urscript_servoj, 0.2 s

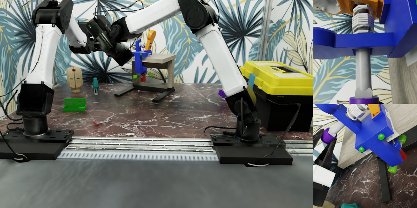R joints 66 121 98 -20 66 85, 349 97 217, 95 -10 -30, -28 -68 -67, 50. L joints -3 124 85 39 63 90, 535 120 240, 39 -92 -1, 0 1 -100, 26. Camera -658 -73 354, 95 4 -32, 4 -100 0
servoj([1.1512, 2.1098, 1.7121, -0.3542, 1.1528, 1.4831]) # right
rq_move(120) # right
servoj([-0.0588, 2.1605, 1.4816, 0.6882, 1.0999, 1.5770]) # left
rq_move(186) # left

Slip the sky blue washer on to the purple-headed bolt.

servoj([1.1899, 2.0435, 1.6619, -0.4689, 1.0982, 1.3984]) # right
servoj([-0.0553, 2.1622, 1.4789, 0.7027, 1.0978, 1.5682]) # left
rq_move(255) # left
